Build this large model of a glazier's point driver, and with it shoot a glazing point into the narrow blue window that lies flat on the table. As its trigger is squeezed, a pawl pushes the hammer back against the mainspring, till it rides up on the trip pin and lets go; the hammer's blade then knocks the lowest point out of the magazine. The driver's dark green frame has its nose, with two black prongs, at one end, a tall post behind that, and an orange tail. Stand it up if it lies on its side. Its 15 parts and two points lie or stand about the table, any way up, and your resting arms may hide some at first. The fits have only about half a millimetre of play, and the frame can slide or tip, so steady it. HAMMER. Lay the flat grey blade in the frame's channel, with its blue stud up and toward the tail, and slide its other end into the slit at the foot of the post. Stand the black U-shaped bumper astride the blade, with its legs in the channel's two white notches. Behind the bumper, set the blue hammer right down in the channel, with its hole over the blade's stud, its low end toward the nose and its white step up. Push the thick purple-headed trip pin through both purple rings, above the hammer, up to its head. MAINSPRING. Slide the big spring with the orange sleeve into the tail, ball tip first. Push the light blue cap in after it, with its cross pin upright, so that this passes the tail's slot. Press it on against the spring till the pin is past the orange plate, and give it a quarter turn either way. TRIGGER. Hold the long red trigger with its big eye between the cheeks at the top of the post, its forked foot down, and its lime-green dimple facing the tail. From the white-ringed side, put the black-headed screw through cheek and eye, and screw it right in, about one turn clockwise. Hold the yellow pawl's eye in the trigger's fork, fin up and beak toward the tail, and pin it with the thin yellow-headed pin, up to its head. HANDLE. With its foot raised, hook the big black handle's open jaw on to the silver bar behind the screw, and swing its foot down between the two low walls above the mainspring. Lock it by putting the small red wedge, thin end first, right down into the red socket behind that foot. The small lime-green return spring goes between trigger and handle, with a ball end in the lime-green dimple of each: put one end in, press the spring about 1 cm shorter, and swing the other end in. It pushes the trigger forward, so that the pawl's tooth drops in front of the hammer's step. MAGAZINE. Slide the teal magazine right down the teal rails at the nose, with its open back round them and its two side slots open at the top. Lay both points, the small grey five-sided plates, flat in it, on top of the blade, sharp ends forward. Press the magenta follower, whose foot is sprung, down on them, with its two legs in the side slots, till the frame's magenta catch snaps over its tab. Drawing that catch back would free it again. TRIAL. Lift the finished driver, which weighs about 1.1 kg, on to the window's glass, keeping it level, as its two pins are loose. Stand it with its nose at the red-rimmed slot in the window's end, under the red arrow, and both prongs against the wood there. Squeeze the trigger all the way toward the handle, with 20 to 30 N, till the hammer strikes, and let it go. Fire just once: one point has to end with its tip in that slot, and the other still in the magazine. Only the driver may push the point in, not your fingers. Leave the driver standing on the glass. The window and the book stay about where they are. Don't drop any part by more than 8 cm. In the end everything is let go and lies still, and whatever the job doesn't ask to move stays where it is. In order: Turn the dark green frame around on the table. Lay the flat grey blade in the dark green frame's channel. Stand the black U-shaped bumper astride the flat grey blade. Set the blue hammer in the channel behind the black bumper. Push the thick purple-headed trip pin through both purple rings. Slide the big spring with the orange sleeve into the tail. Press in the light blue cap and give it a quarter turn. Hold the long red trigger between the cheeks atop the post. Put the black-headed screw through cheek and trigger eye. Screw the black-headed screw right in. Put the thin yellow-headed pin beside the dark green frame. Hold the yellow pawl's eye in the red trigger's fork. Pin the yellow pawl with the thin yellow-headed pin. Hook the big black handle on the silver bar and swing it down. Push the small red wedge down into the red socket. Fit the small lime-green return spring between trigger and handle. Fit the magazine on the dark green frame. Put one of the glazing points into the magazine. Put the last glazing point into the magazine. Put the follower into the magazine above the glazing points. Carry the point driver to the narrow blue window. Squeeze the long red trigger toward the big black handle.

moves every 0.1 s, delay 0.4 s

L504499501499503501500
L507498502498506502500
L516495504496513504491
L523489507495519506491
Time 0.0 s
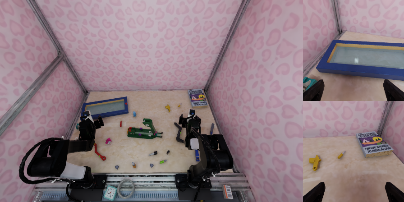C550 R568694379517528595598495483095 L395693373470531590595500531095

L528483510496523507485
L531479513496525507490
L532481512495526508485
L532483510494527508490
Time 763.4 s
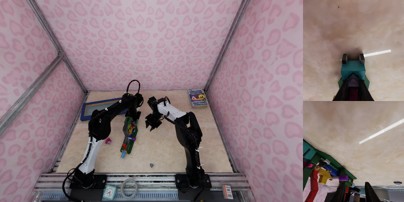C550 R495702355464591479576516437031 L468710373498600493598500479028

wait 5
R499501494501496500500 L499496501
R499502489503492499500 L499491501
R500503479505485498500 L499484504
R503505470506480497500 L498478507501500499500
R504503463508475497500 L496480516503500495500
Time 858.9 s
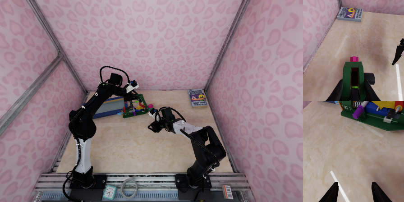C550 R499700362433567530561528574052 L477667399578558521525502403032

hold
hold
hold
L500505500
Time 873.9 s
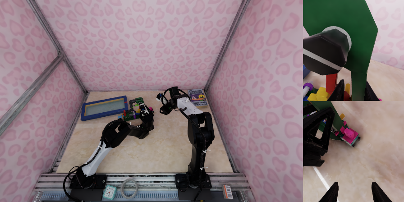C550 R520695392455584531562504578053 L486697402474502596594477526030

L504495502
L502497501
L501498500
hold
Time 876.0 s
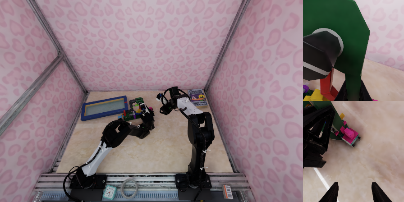C550 R520695392455584531562504578053 L487696403475501597594477525017

L500488500
L500477500
L500469500
L500461500
L500453500
L500444499
L500436499
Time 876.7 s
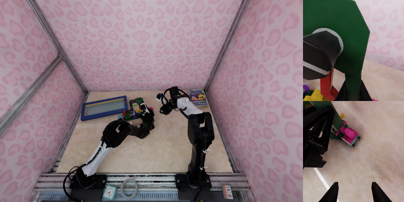C550 R520695392455584531562504578053 L487696403474501597594477525017

L499428499504500499490
L499429498505500499490
L498431498507500497490
L498432498508500496490
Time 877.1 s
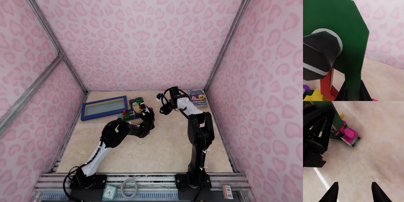C550 R520695392455584531562504578053 L487696403475505597594479526017

L497432498509499495490
L497432498509499495490
L497432498509499495490
L497433498509499495490
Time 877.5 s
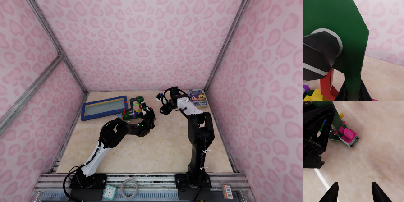C550 R520695392455584531562504578053 L488695403475507597595483525017

L497436498509499494490
L497445498509499493490
L497458498507499494490
L498474499505499495490
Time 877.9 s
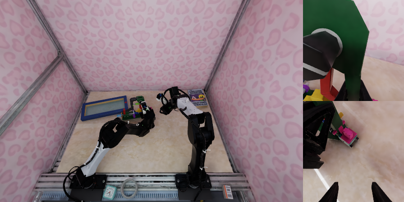C550 R520695392455584531562504578053 L488693404476506597596484525017

L499488500503500496490
L501497500
L503499501
L503500501
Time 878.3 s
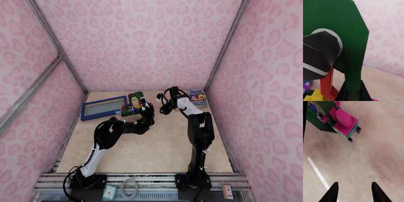C550 R520695392455584531562504578053 L487679403474501597595479525017

L503500501
L502500501
hold
hold
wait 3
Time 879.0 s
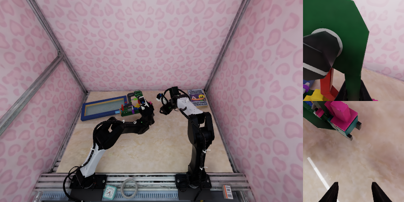C550 R520695392455584531562504578053 L487679403474501597594478526017

hold
hold
hold
R501499497499502501500 L492500502
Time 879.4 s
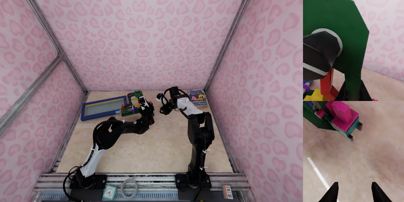C550 R520695392455584531562504578053 L487679403475501597594477525017

R502497495497504503500 L484500504
R504495490494507505500 L470500507
R505491486492510507500 L458499509
R505489485492509506500 L462494508
R505484483492510507500 L461490509503498499490
R505482482491511508500 L463487508504500498490
R504485482492510508500 L472488505504501498490
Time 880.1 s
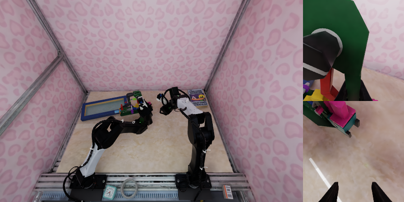C550 R521696390455584529565509575053 L481681405476503597595479524017

R505486481491511508500 L469489506503501499490
R505486480490511508500 L465489507504501499490
R504487482491510508500 L469489505504501499490
R504486481491510508500 L465488507504500498490
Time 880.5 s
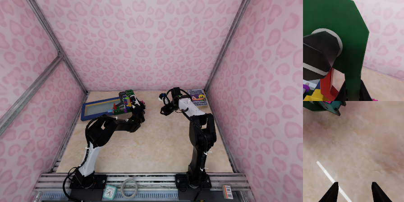C550 R523693387453584528572517567053 L468681409474503597594480526017

R504486480490511509500 L462487508505500498490
R504487481491509508500 L469485506505501498490
R504487481490510508500 L466484506506500498490
R504486480490511508500 L464482507507500497490
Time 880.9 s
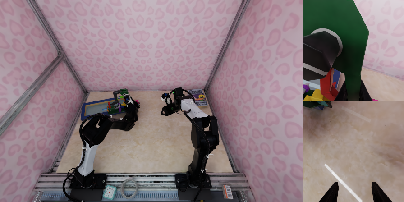C550 R524691384451583527577526558053 L457682411474505596594481527017

R503488481490509508500 L470482505507501497490
R504487480490510508500 L467480506508500497490
R504487480490511509500 L463479507509500497490
R504489480490510508500 L470478505509500497490
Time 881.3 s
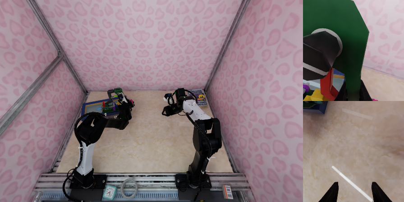C550 R525689380449582525581535547053 L446684414474507596595482526017

R503487480490510508500 L466476506510500497490
R503486480490511509500 L463474507510500497490
R503489481491509508500 L471473506511500498490
R504488479489510509500 L474473505511500498490
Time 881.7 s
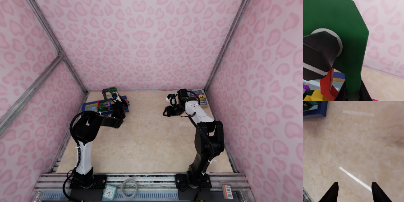C550 R527687376447581524583544535053 L434685417475509596595483527017

R504487478488511509500 L479473504511500498490
R504486475487513510500 L489473503511501498490
R504485474486514511500 L495473501511500498490
R504485474486515511500 L499473499511499498490
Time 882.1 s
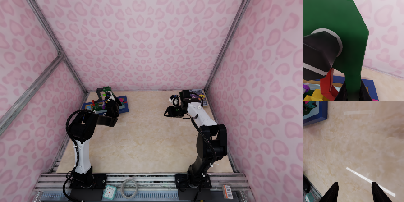C550 R528684372444580524583551524053 L423686420474510596595483528017

R504485474486515512500 L500473499511499499490
R504487474485514512500 L499473499511499498490
R504486474485514512500 L499473499511498498490
R504486475485514512500 L499473499511498498490
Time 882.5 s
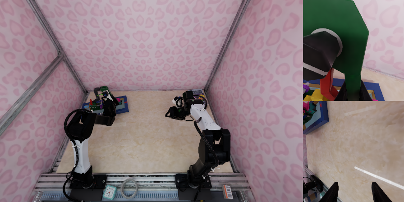C550 R530680367441578523581559506053 L420686421475510596595482526017

R503487473485514512500 L499474499511498499490
R503487474485514512500 L498474499511498499490
R502488475486513511500 L497475499510498499490
R501490480489510509500 L498477499509499499490
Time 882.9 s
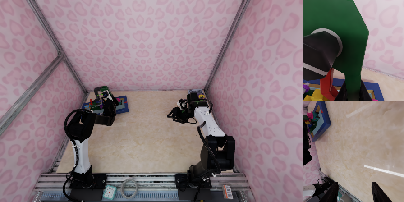C550 R533677361438575523574566487053 L421686421476510597595482526017

R500492482490509508500 L499480499509500499490
R500493484491507507500 L500483500508500499490
R501493484491507507500 L501486500508500499490
R501493484492507507500 L501487500507500499490
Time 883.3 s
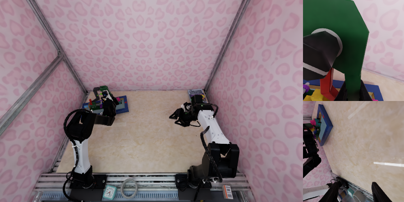C550 R534674356435572524566569470053 L420684421474508596594481527017

R499495486493505506500 L500487500507500499490
R499495486493504506500 L500487500507501499490
R499495487493505506500 L501487500507501498490
R500495488494504505500 L501487500507501498490
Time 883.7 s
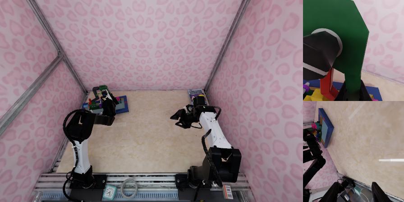C550 R535672353434571525560570461053 L419683421473507596594481527017

R499496489496502504500 L502487500507501498490
R498497491497501504500 L501486500507501498490
R498498492498500503500 L501486500507501498490
R498498493498500503500 L501486500507501498490
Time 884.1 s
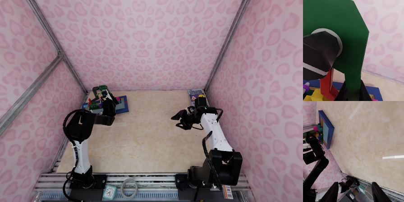C550 R536671351433570525556569454053 L419683421473507596594482527017

R498497493498500503500 L501486500507501498490
R498498494 L501487500507500498490
R499499496 L500486500507500498490
R499500498 L500486500507500498490
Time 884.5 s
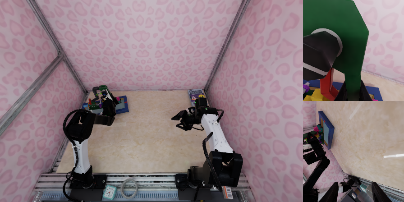C550 R536671350432570525555570453053 L420683421474507596595482527017

L499486500507500498490
L500486500507500498490
L500486500507500498490
L500486500507500498490
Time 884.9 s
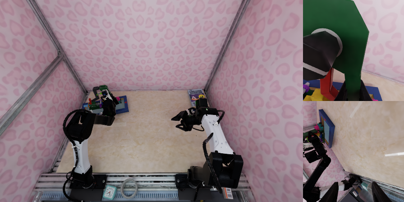C550 R535670349431568524553570452053 L420683421474507596595482527017

L500486500507500498490
L503492499507500498490
L506497499507500498490
L504497499507500498490
L505502499507500498490
L504507499506500498490
L504512499505499498490
L503513499504499498490
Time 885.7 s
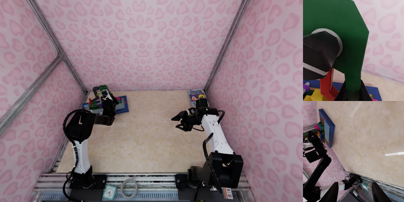C550 R535670349431568524553570452053 L420682421475506597595481526017

L502514499503499498490
L502513499503499498490
L502512499504499498490
L502513499504499499490
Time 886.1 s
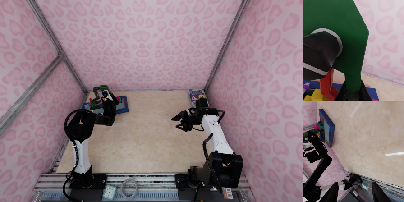C550 R535670349431568524553570452053 L421683421475504597595480525017

L502511499504499499490
L501509499504499499490
L500506499504499499490
L500504499505499499490
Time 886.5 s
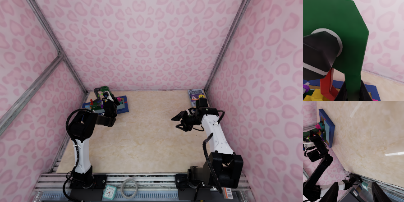C550 R535670349431568524553570452053 L422685420475505597595480525017

L500504499504499499490
L500505499504499499490
L500505499504499499490
L500499499504499499490
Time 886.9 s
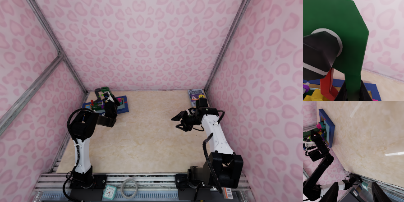C550 R535670349431568524553570452053 L422686420475505597595480525017

L500491499506499498490
L500482499508499498490
L499479500509499498490
L499479500509500498490
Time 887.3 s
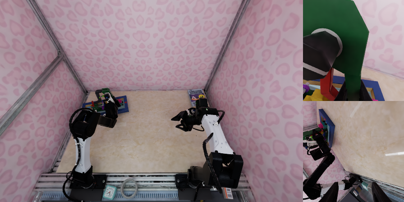C550 R535670349431568524553570452053 L422692420475508596595482526017

L499480501508500498490
L499480501508500498490
L500480501509500498490
L500480501509500498490
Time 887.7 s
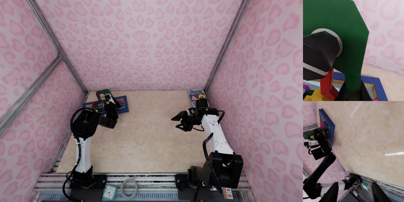C550 R535670349431568524553570452053 L422693420474508596595482527017

L500480501509500497490
L501481501510500497490
L501481502511500497490
L501482502511500497490
L502483502511500497490
L503486502511501497490
L503488503510501497490
L504489503510501497490
L504489503510501497490
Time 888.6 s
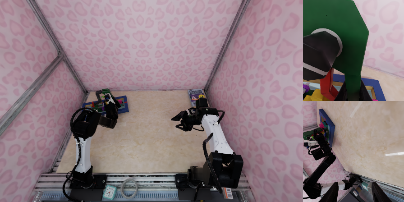C550 R535670349431568524553570452053 L422691420474505596594480526017

L505487504511501497490
L505485504511502497490
L505484504510502497490
L505482503510502497490
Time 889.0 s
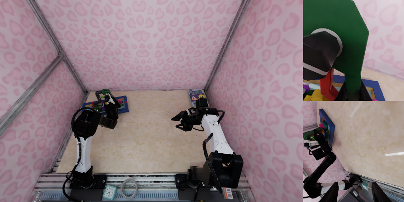C550 R535670349431568524553570452053 L422692420474504596594479526017

L505482503510502497490
L505483503509502497490
L504484501509502498490
L503485500508501498490
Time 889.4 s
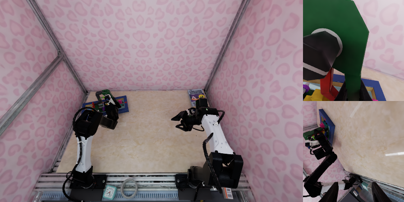C550 R535670349431568524553570452053 L422692420474503596594478526017

L501485499508501498490
L501484499508501498490
L500482499508500498490
L500482499508500498490
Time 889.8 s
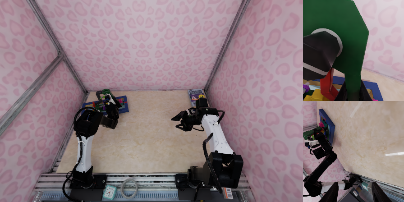C550 R535670349431568524553570452053 L423692421474501597594477525017

L499482499508500498490
L499482499508500498490
L499482499508500498490
L499482499508500498490
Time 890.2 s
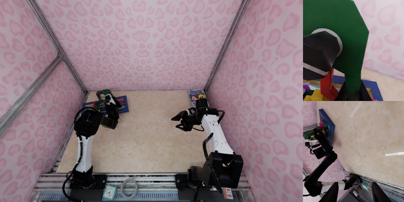C550 R535670349431568524553570452053 L424692421475502597594477525017

L500483499508500498490
L500484498508499498490
L501485498508499498490
L502487497508499498490
L502489497508499499490
L502491498507499499490
L502493498505500499490
L502495498504500500490
L502497499503500500490
L502500499502500500490
L502502499501500500490
L502504499500500501490
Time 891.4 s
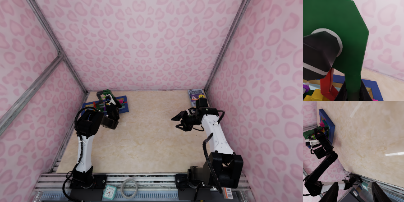C550 R535670349431568524553570452053 L424693421474501597594477525017

L502503499
L502502499
L502501499
L502501499
L502501499
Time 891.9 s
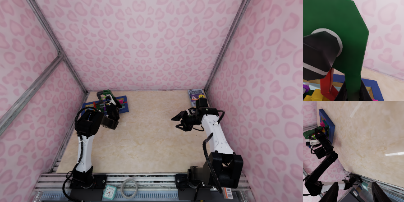C550 R535670349431568524553570452053 L424694421474502597594478525017

L502500499
L502499500
hold
hold
hold
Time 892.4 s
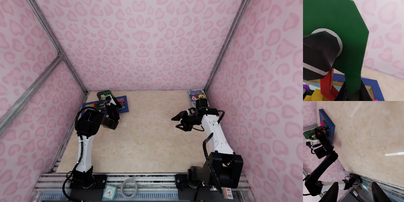C550 R535670349431568524553570452053 L424694421474502597594478526017

hold
hold
L501499499501500500514
L501499499501500500513
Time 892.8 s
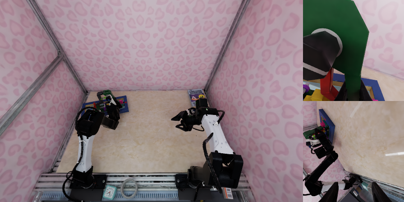C550 R535670349431568524553570452053 L424694421474502596594478526017

L500500499501500499511
L501520497494502498500
L502525497492503498500
L502525497492503498500
L502525497492503498500
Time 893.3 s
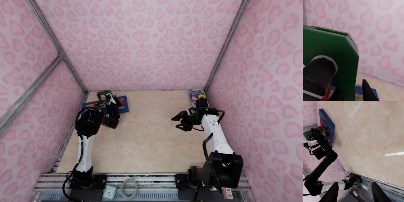C550 R535670349431568524553570452053 L424688422472494596594478526029

L502524497492502498500
L502523498492502499500
L501521499492501500500
L500519500492500501500
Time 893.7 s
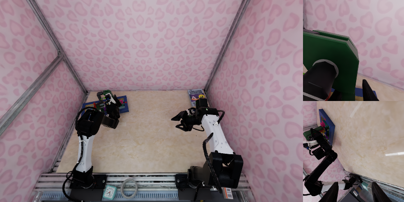C550 R535670349431568524553570452053 L424687422472493596594477525029

L499516500493499502500
L499512500494499502500
L498507499497498501500
L497503499
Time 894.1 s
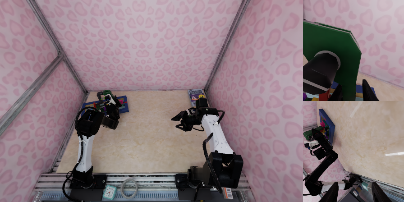C550 R535670349431568524553570452053 L424690421475496597594475524029

L495500499
L495499499
L496499499
L497499500
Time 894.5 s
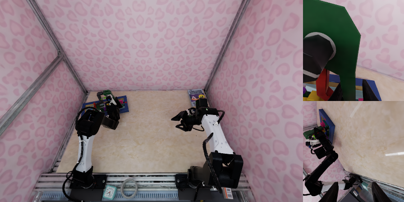C550 R535670349431568524553570452053 L425693421476501597594477524029

L497499500
L497499500
L497498500
L497498500
L498499500
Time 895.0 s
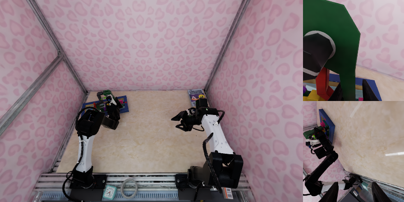C550 R535670349431568524553570452053 L425693421475501597594478524029

L498498500
L498498500
L499499500
hold
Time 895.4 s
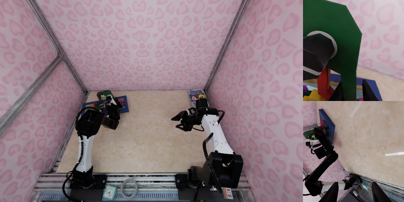C550 R535670349431568524553570452053 L425693421475501597594477525029

hold
hold
hold
hold
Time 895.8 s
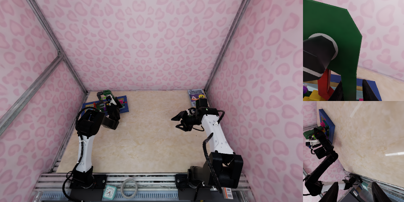C550 R535670349431568524553570452053 L425693421474500597594477525029

L500505498498500500500
L500508495
L502508489
L503505485
L505501483
L507495483
L507488484
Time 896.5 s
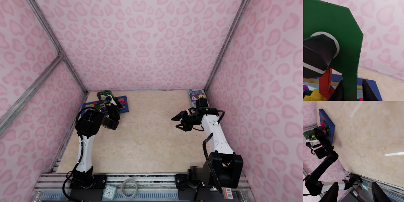C550 R535670349431568524553570452053 L424694420474501597594478525029

L506484484503500498500
L503479483503500500500
L500477483503500502500
L489478483500500508524
